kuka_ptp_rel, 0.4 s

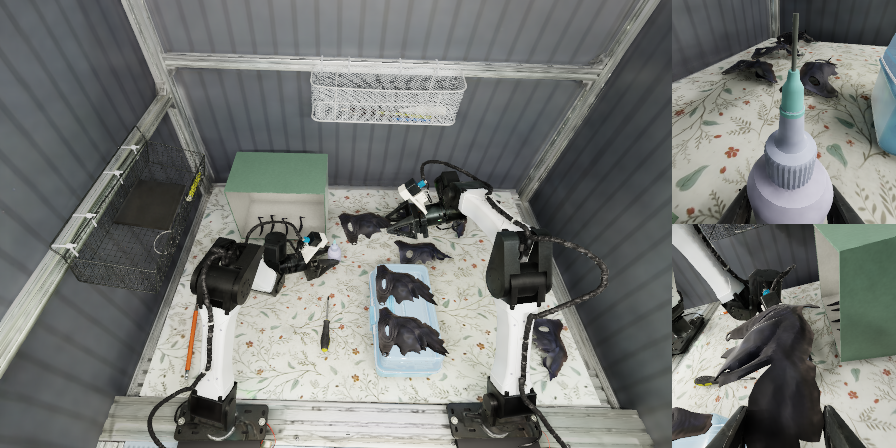R joints 5 128 108 -62 -74 -67, 434 -98 190, -6 96 -27, 97 -1 -25, 46. L joints -14 128 54 55 54 17, 423 60 52, 34 -92 -20, -94 -34 -1, 43. Camera -114 58 877, 62 -1 -78, -1 -100 1

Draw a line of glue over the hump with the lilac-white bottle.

R: GRIP(34.8)
L: PTP_REL {A1 0.01, A2 4.05, A3 0.29, A4 4.12, A5 0.01, A6 -0.01}
L: GRIP(37.6)
